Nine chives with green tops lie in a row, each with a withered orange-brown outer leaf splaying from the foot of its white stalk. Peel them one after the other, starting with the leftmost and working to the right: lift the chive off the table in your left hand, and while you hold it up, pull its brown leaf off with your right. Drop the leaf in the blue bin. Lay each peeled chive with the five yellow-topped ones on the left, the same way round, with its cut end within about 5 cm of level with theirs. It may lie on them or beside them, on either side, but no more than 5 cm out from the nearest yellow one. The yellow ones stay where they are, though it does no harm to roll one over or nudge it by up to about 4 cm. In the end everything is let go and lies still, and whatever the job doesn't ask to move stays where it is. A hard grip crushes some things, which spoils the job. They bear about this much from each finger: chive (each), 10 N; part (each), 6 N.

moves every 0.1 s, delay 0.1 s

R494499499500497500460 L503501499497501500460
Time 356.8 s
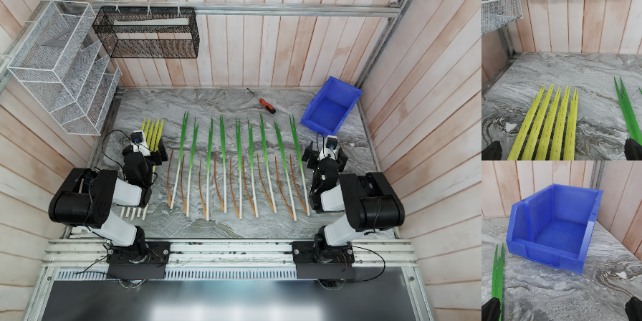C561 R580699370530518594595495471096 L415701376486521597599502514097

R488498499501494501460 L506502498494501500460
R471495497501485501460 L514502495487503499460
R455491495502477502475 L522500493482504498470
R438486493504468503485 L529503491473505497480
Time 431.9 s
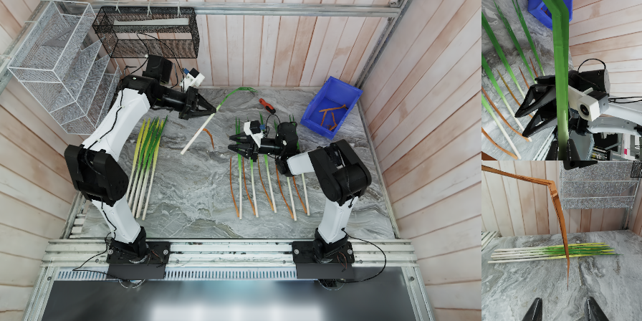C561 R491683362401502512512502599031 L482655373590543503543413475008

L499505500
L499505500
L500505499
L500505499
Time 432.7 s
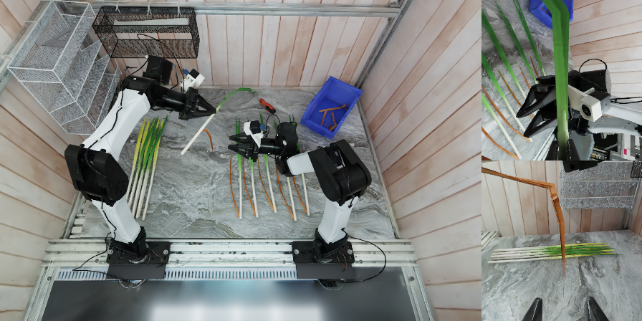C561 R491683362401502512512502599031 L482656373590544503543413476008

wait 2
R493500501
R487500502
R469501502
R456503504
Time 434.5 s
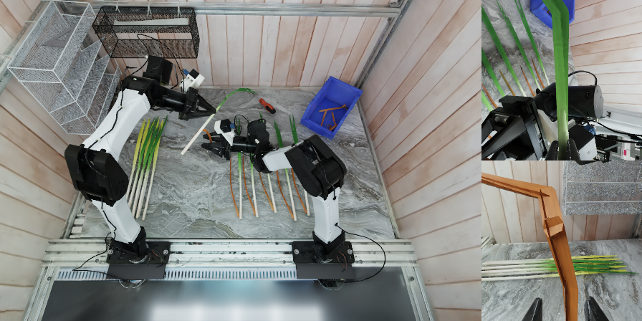C561 R469684364401502511511501599031 L482656374590544503544413477008

hold
hold
hold
hold
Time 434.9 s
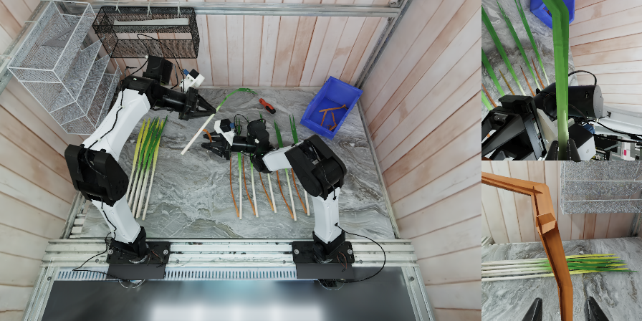C561 R469684364401502511511502599031 L482656374590544503544413477008

R500501499500500500475
R500500499500500500475
R500500499500500500489
hold
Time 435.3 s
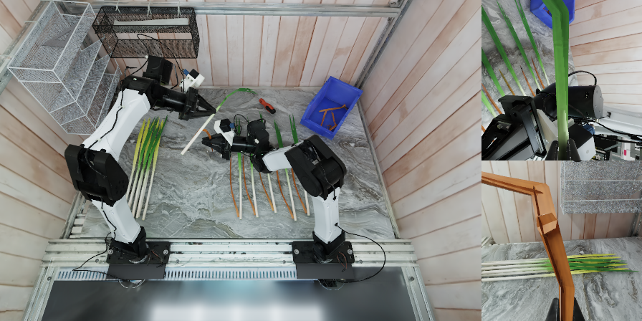C561 R468684364401502511511502599004 L482656374590544504544413477008

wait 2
R501500502500501500500
R502500504500503500500
R506498509500506500500
R509497513500510500500
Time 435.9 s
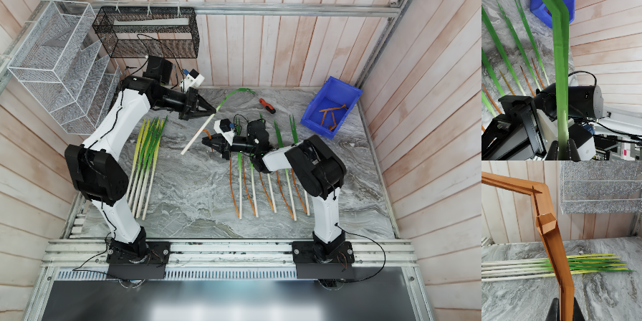C561 R468684364401502513513502599004 L482656374590544504544413477008

R516495520500515500500 L497500498
R522491527500520500500 L494499497
R530481532501525501500 L486501494500499502500
R536470536503529501500 L477501492501499504500
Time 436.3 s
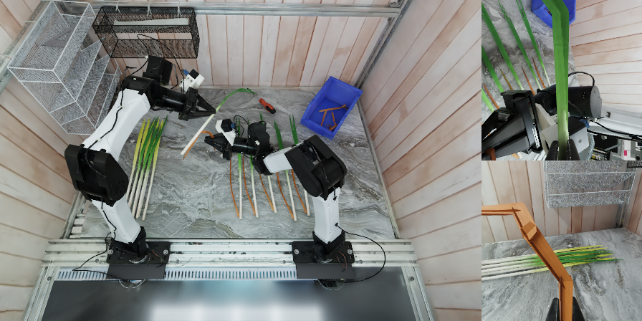C561 R472686369404505527527504596004 L481657373589545504544413477008

R546462538504533502500 L468504492503496509500
R552460540503536501500 L462508492505494515500
R564461542502536500500 L455512493506492521500
R574463544500536499500 L449518494506490526500
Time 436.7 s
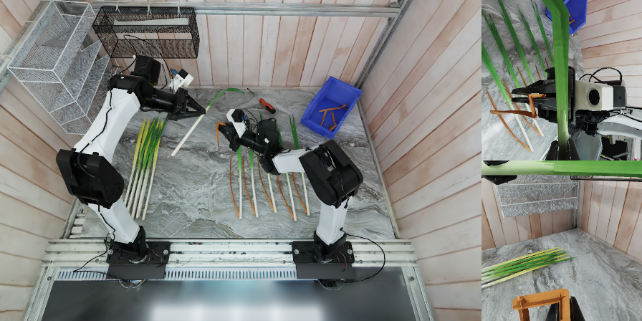C561 R485676380417504556556502583004 L470656373584553512554420476008

R582465544498534498500 L443523496506488531500
R584468542497531497500 L439527497506487534500
R583471539496527497500 L436529497506486536500
R581470537496525497500 L434529498506485537500
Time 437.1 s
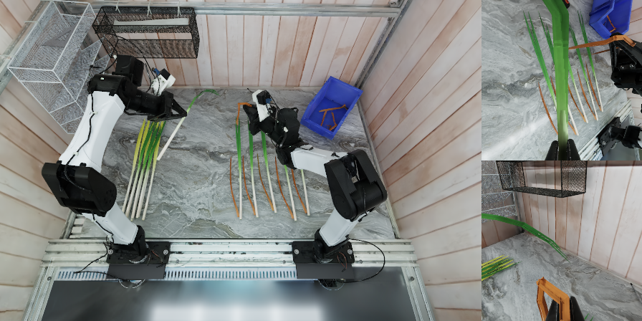C561 R511668394441508580580502559004 L454660373563573527578441478008

R581465537497523497500 L432530499506484538500
R580463535497522497500 L431530500507484538500
R581465534497521497500 L429534501508485537500
R581470532496520498500 L428536502509485536500
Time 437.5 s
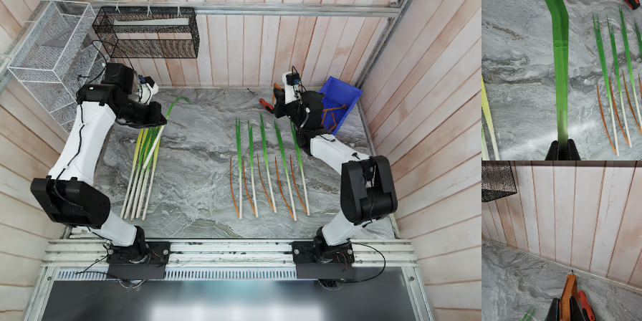C561 R538660407463514592593503537004 L436669370531587539595472488008

R581477532495520498500 L435546498508488529500
R580484533494519497500 L444554495508491523500
R580495536492519497500 L459561488507495515500
R581502536490519498500 L471563486507497510500
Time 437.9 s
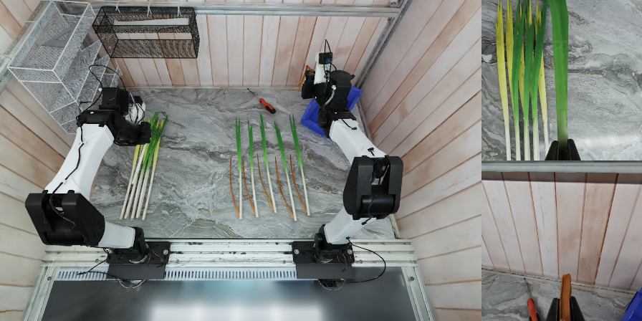C561 R565653418485519597599503515004 L419688364507590542600493497008

R579503533490518498500 L483558485508499507500
R575501531491517498500 L489554486508500505500
R565499526493515498500 L492547490508500504500
R558499522494514498500 L492542494508499504500
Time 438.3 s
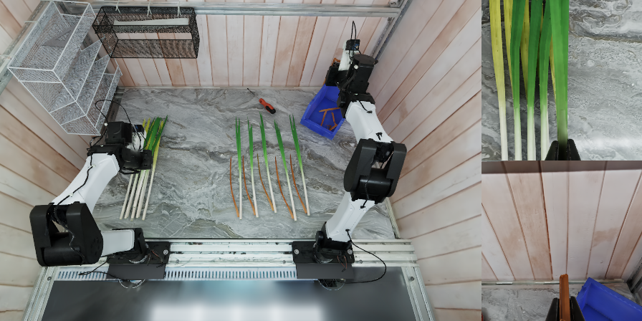C561 R590655429504528596600503495004 L417708353505590542600496497008

R547499517495511498500 L493534500507499503500
R540498514496509498500 L493529504507499503500
R530496509497507499500 L493519507506499503500
R522495505498505499500 L494516506504499503500
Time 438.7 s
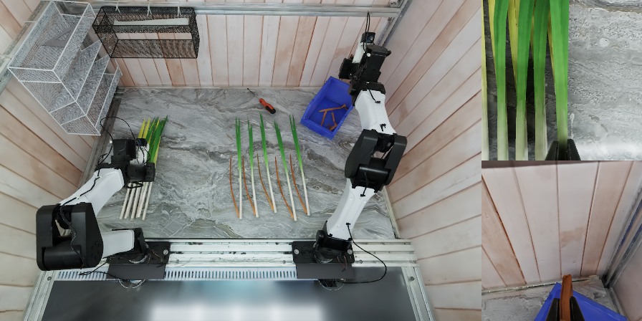C561 R603656435514534593599502485004 L416718352504589546600497496008

R514494501500503499500 L495512504502499502500
R509493500 L495510502
R507492500 L495509500
R507491500 L495509499
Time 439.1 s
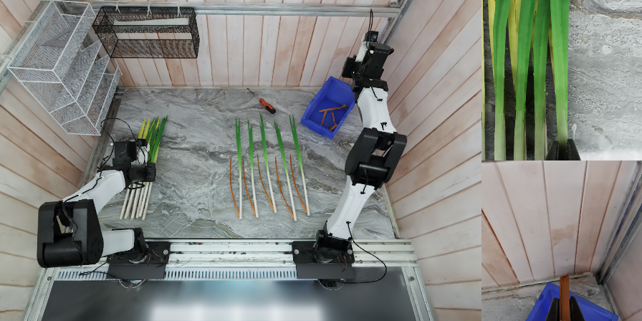C561 R604657435515536592599501483004 L416718353504587549600497496008

R507491500 L495510497
R506491501 L496510497
R505492501 L496508497
R502494501 L497504499
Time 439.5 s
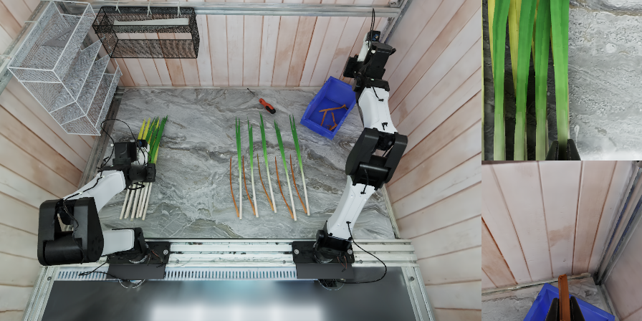C561 R606655435516535592598501482004 L415721353504588548600498497008

R500497501 L498501500
hold
hold
hold
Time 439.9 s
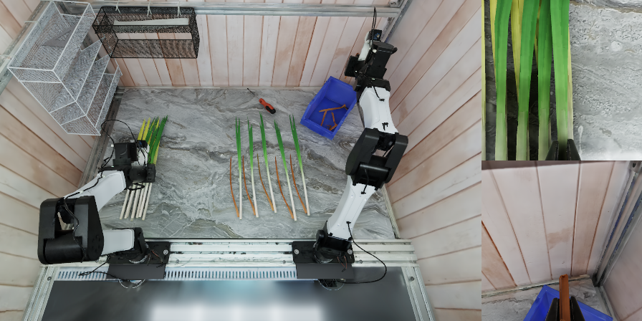C561 R606655435517535592598501482004 L415721353502588548600499497008

hold
hold
hold
hold
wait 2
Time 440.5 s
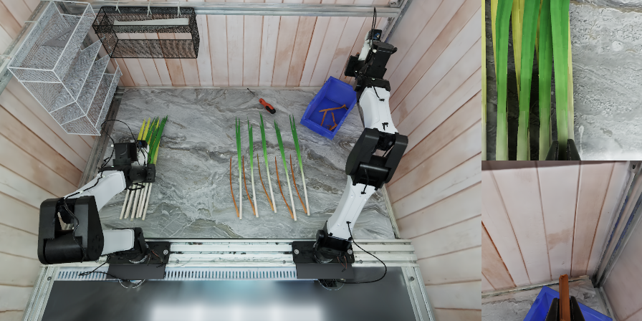C561 R606655435517534593598501482004 L415721353502588548600499497008

hold
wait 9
R500509500497500500500 L500501499500500500514
R500518500494501501500 L500501499500500500514
R500541499486502502500 L500500500500500500508
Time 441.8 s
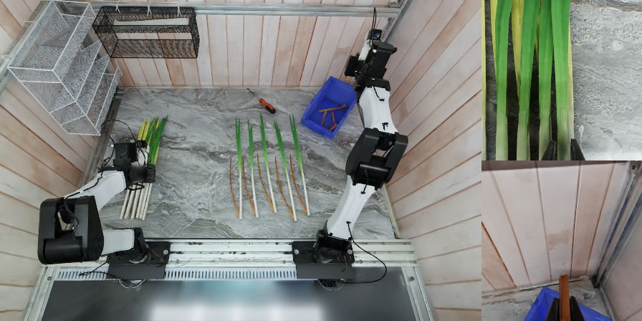C561 R606655435517534592598501482004 L415721352502588548600499497021

R500563497478503504500
R500580494472504505500 L500491501
R498590491468505506500 L501484501
R493584485468505506500 L513468501
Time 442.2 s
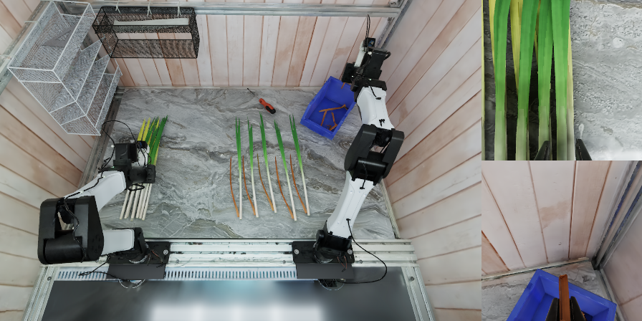C561 R608674436518552583598500479004 L415721352502588547600499497021

R488574480470504506500 L525452504
R483550471476503505500 L551454506503499500507
R480530465482503505500 L568467502501496500507
R482516467487503504500 L577486496498493500500
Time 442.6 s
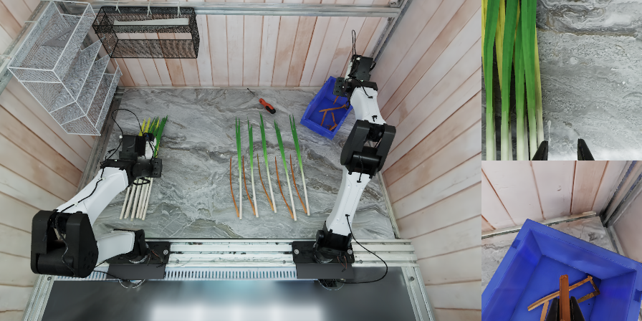C561 R604692432517570569597499477004 L431708353506586550599499489027

R485508469490502503500 L575494497497489500500
R490494477494502502528 L572495502500486501500
R494487482497502501528 L574494505502486500500
R495481483500500500515 L576495507503486500500
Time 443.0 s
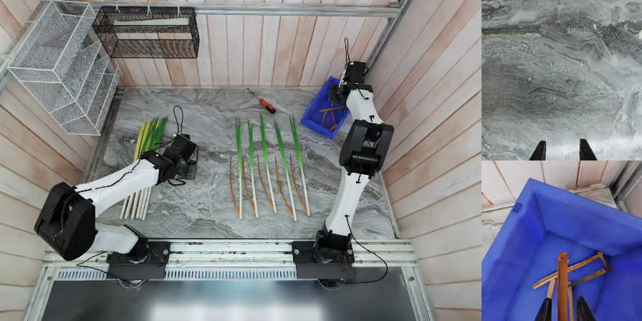C561 R602696428516575564597500476031 L461709350505589545599501488027

R493478482502498500500 L575496507504487500500
R490462476507493500500 L574501507503488500500
R487446475514487499500 L572506505503489500500
R478435467521480500500 L556515505503490501500
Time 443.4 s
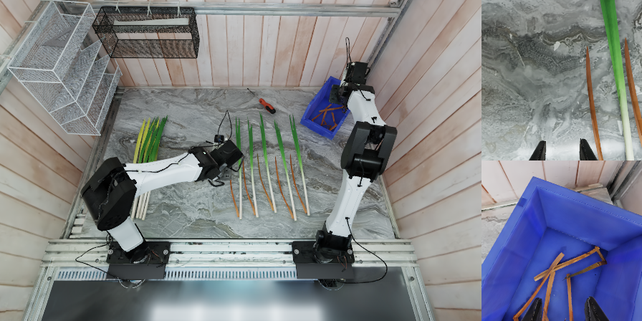C561 R599691423514573567598500480031 L489710351504589546600500493027

R470430463526474501500 L542523503502491502500
R458444456526470504500 L520523503502493503500
R447458455526467505500 L510517504502494502500
R437476451524465507500 L503506505503495501500
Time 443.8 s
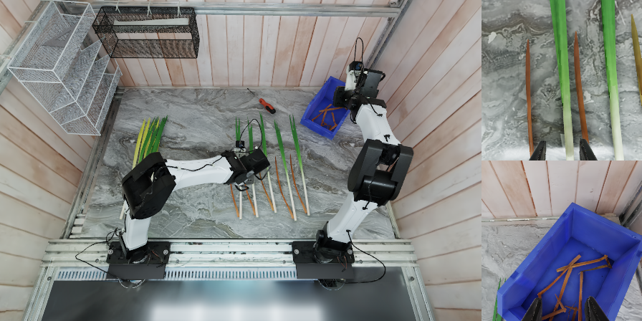C561 R591675410495555583600504504031 L500719350500589546600502498027

R433485449522464507500 L503498506504497500500
R432487447522464508500 L503496505504498500500
R431486446523464508500 L503496504503498500500
R430486445523464508500 L502497504503498501500
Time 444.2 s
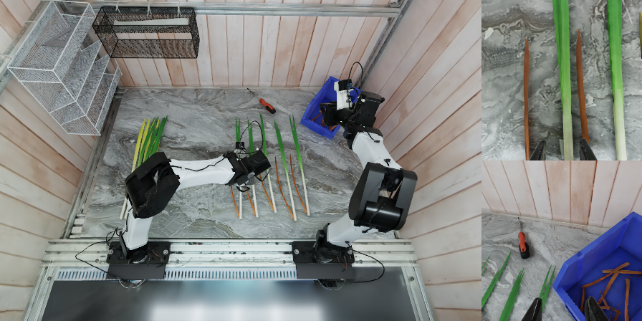C561 R573675395465538585593508535031 L501720350500589546600500500027

R429488444522464508500 L501497503502499501500
R437489448520468507500 L501498503
R446491453517472507500
R461491463513479505500
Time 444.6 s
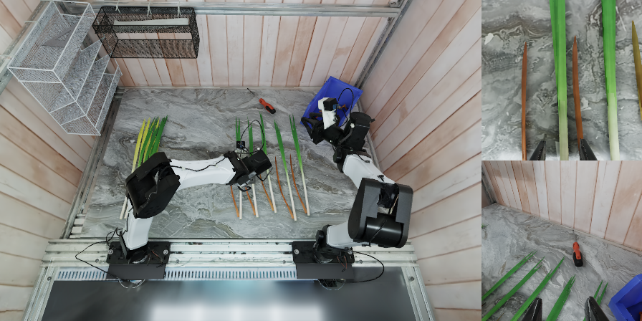C561 R554675381438519576578504562031 L502719351500587548600500501027

R471492471509484505500 L498501499
R482493479505490503500 L498500499
R488497484502494503500
R492500487499496502500
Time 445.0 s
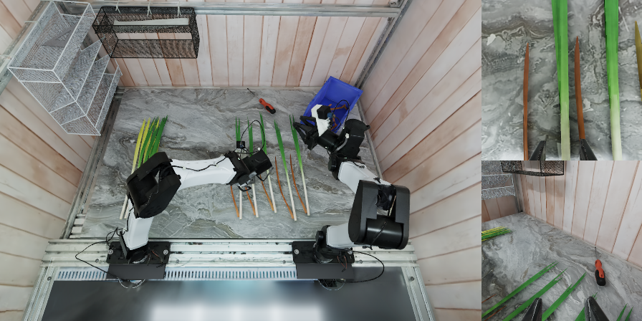C561 R548671377430511571571498571031 L501719351498588548600501501027

R493504488497496502500
R493506488496497502500
R494506489496497502500
R495506491496498502500
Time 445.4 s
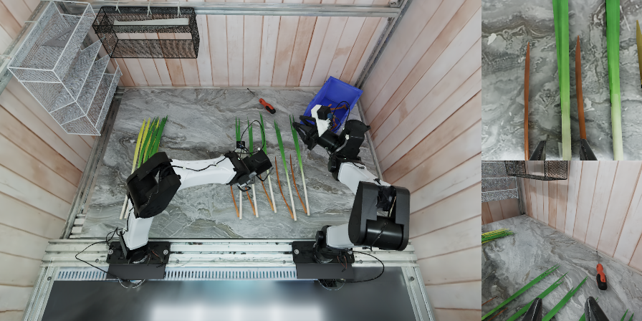C561 R547671376429510569570499572031 L501719351498588548600502501027

R497505494497498501500
R498504497
R499504498
R500503499
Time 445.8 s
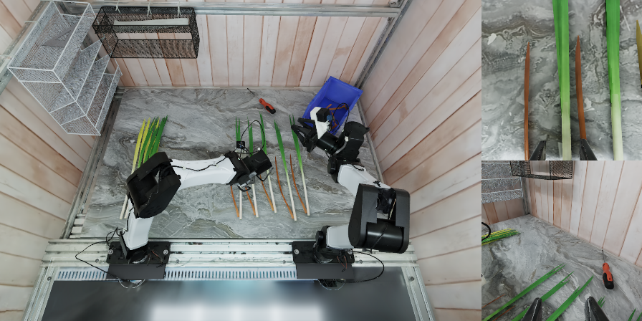C561 R547672374427510568568500573031 L501719351498588548600502501027

R500503500
hold
hold
hold
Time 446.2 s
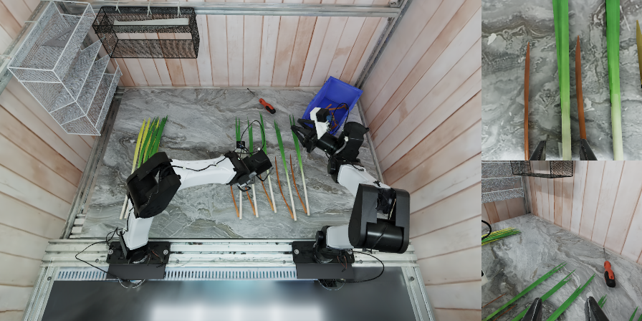C561 R546672374427511568568501573031 L501719351498588548600502501027

hold
L500505501500500500494
L499510501500500500494
L499517501
L498524501
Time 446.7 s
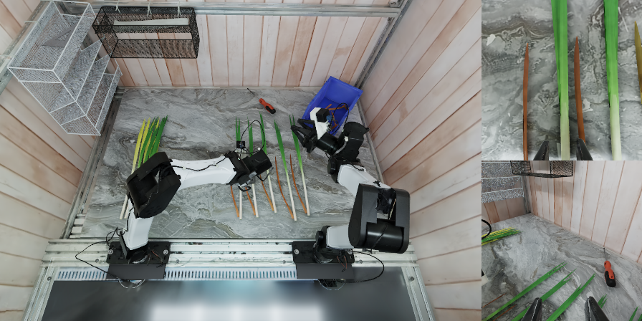C561 R546672374427511568568502573031 L502719352500587549600500501022

L496526499
L495523498
L495516498
L496511499
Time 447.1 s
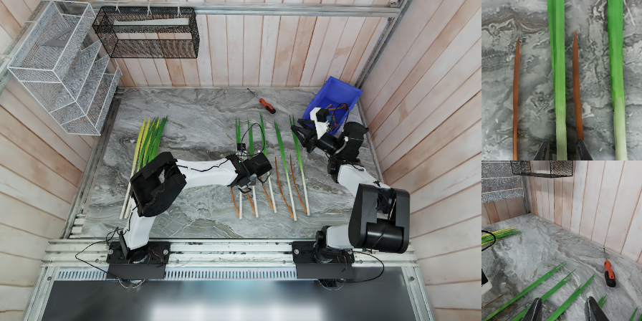C561 R546672374427511568568502573031 L502723352500587549600500501022

L495511498
L494511497
L493512497
L493512498
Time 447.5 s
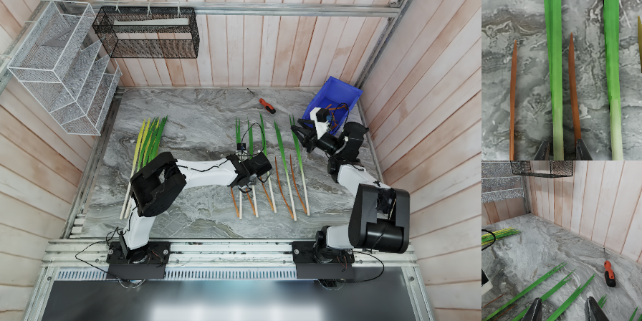C561 R546672374427511568568502573031 L503723352500587549600499501022

L494511497
L494511496
L495510496
L494510496
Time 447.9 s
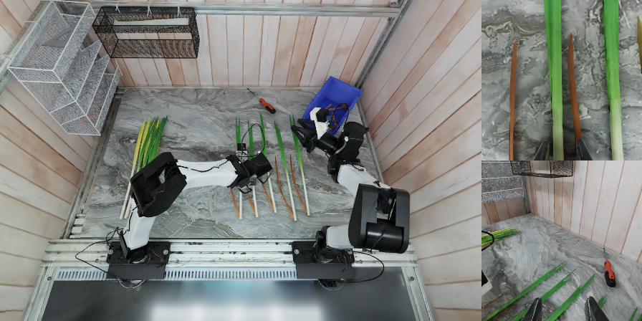C561 R546672374427511568568502573031 L503723352500586550600500501022

L494510496
L494510496
L494510496
L495510496
L494510496
L494510496
L495506497
L496501497498500502500
L497491498
L499482499498500502500
L498481499
L499483500
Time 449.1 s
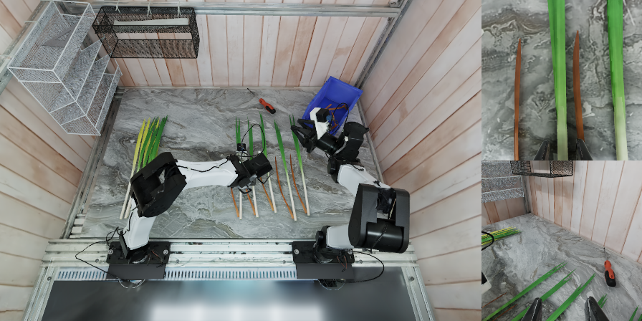C561 R546673374427511568568502573031 L502722352498587549600502501022

L499486500
L501486501
L502486501
L502486502
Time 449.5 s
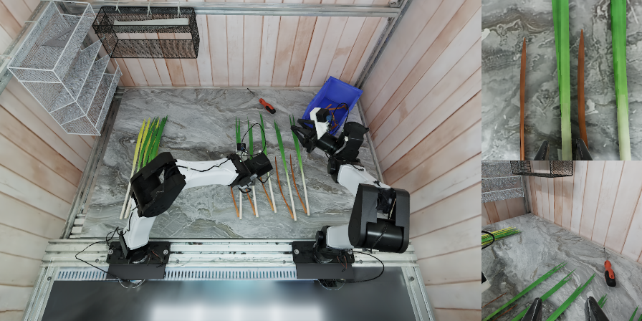C561 R546673374427511568568502573031 L501722351496587548600504501022

L503486502
L503486502500500497500
L504486502501500497500
L504488503501500497500
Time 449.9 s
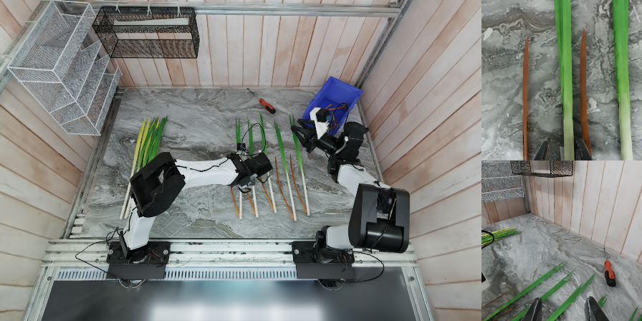C561 R546673374427511568568502573031 L501721351497588548600503501022

L502493502
hold
L499503499
L500503499
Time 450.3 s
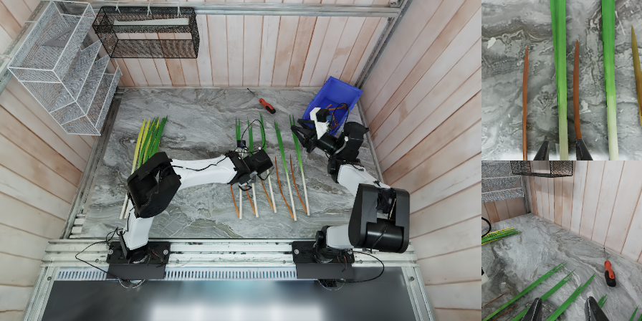C561 R546673374427511568568502573031 L502718352498587549600501501022

L500502499
L500502499
L500502499
L500502500
L500502499
L500502499
L500502500
L498507499
L496512499
L496519499
L496524498
L498522499
L498521500
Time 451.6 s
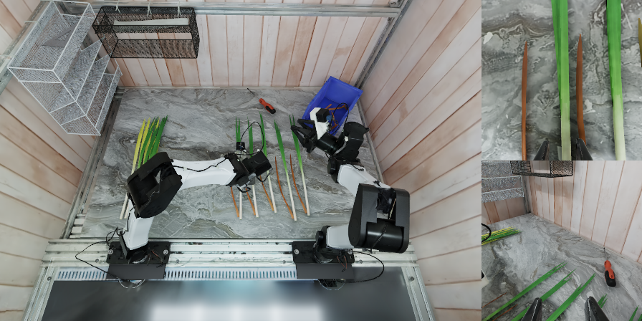C561 R546673374427511568568502573031 L501721352499587549600500500022

L498519500
L497517499
L496516498
L495515498
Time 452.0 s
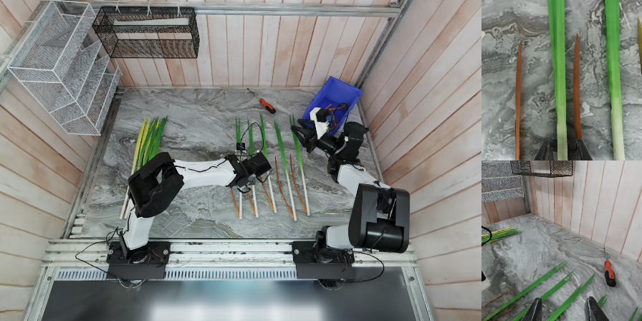C561 R546673374427511568568502573031 L502722352500587550600499500022

L495515498
L495515498498500502500
L495513498
L496510499
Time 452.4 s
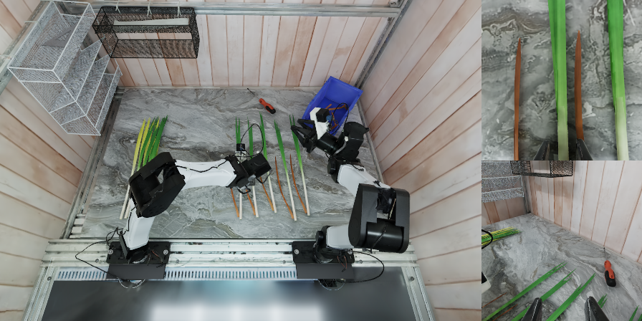C561 R546673374427511568568502573031 L502723352500587550600500500022

L496509499
L496509499
L496509498
L496509498
L496509498
L496509498
L496509498
L496509498
L496509499
L497505499
L497500499
L498491499
L499481499
L499481499
L501482500
L501484501
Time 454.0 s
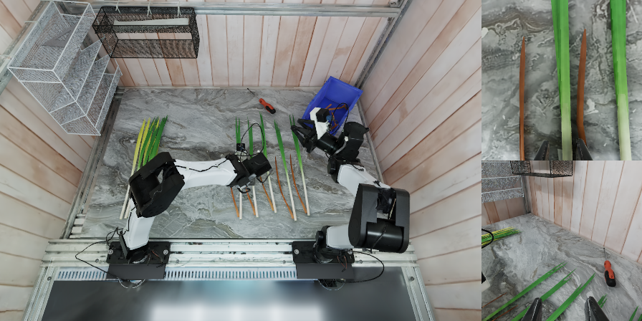C561 R546673374427511568568502573031 L501722351498588548600503500022

L502485501
L504485502
L504484503502499497500
L504485503502499497500
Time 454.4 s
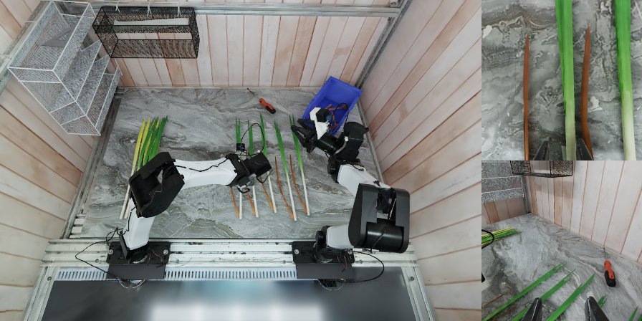C561 R546673374427511568568502573031 L500722351497588547600504500022

L503487502
L502490501
L501495501
hold
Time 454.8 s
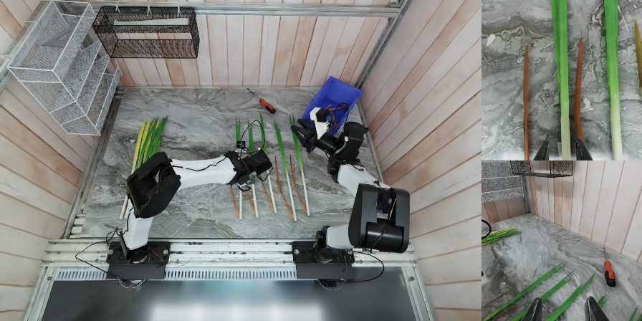C561 R546673374427511568568502573031 L501719351499588548600501500022

hold
hold
L499506500
L498511501
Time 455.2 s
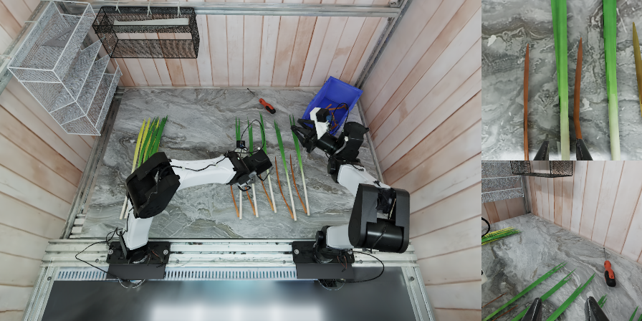C561 R546673374427511568568502573031 L501718351499588548600501501022

L498518501
L497525500
L495526499
L495525499
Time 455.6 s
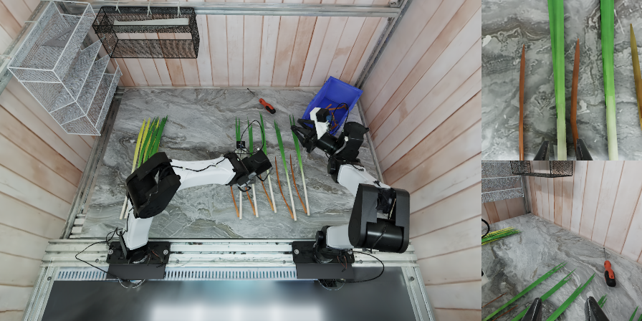C561 R546673374427511568568502573031 L502720352501587549600499501022

L496522499499500503500
L495521499498500503500
L494521498498500504500
L493521498498500504500
